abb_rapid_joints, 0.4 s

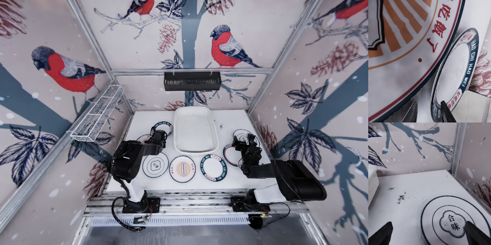R joints -2 88 11 68 10 2, 361 -342 120, 97 -20 -16, -20 -98 -3, 93. L joints -13 105 45 16 -13 -104, 428 240 22, 72 7 -69, 68 6 73, 29. Camera -50 61 794, 64 0 -77, -1 -100 -1
T_ROB_R: MoveAbsJ [-1.8,88.1,11.3,68.4,10.0,2.4], vmax, fine, tool0;
T_ROB_R: g_MoveTo 93.4;
T_ROB_L: MoveAbsJ [-12.7,105.0,44.6,16.4,-12.6,-103.7], vmax, fine, tool0;
T_ROB_L: g_MoveTo 29.0;

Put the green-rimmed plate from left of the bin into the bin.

T_ROB_L: MoveAbsJ [-12.2,106.3,45.9,18.3,-12.0,-102.2], vmax, fine, tool0;
T_ROB_L: g_MoveTo 28.8;
